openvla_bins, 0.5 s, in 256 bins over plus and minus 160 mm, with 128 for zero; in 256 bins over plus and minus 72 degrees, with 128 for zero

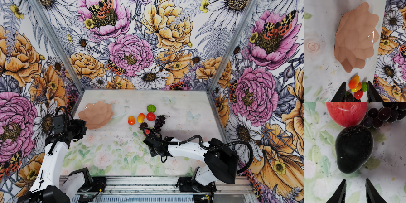R 22 292 859, -14 29 95, 94 -27 22, 32. L -404 141 815, 3 -10 99, 5 -99 -10, 35. Camera 893, 2 -64 -77

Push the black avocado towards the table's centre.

116 106 151 128 128 128 84 128 128 128 128 128 128 96
